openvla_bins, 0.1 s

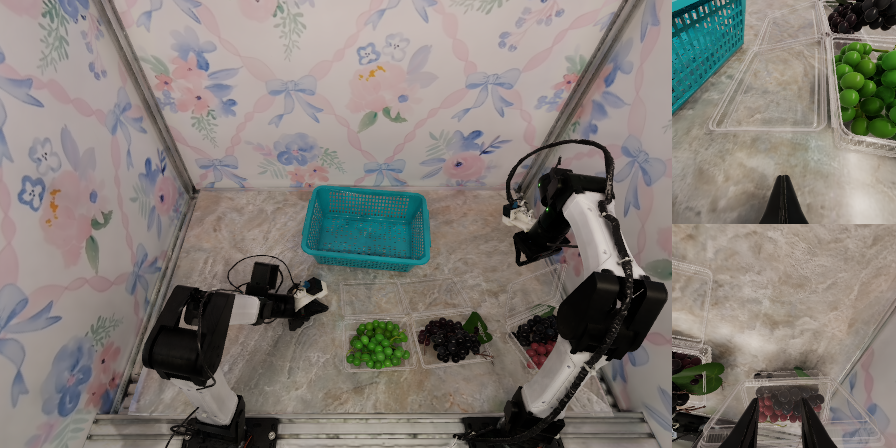R 462 85 847, 2 61 79, 94 -28 19, 29. L -34 222 914, 86 17 47, 20 75 -63, 0. Camera 888, 0 -63 -78

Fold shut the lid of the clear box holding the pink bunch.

134 142 126 121 128 127 82 128 128 128 128 128 128 0
